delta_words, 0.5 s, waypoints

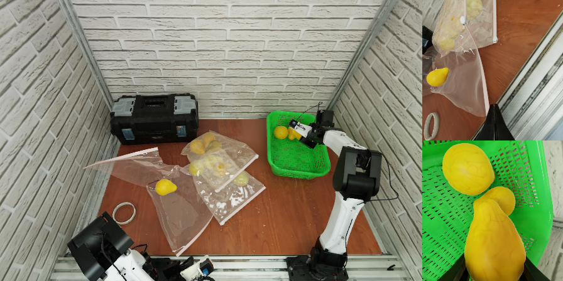R 461 794 675, 7 78 63, 53 -56 63, 53. L -68 811 143, 26 62 74, 56 53 -64, 0. Camera 883, 0 78 63, 100 0 0

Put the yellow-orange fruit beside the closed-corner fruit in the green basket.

R right 1 down 35 near 1 tipnear 1 tipleft 1 close 5 L right 0 tipaway 0
